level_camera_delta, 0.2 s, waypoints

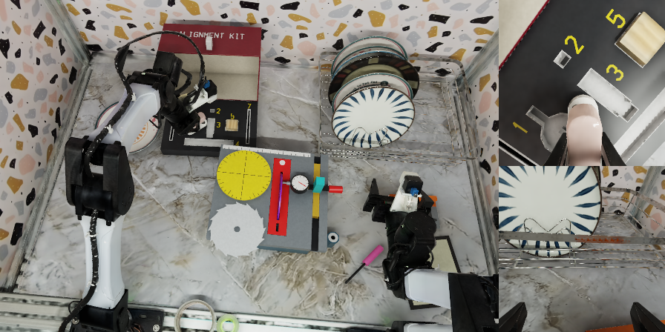R 360 799 330, 17 26 95, 99 -5 -16, 93. L -143 833 522, 30 94 20, 59 -2 -80, 28. Camera 887, 1 90 43, 100 -1 0

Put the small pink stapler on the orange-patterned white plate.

R500500500500500500500 L500500500500500500472
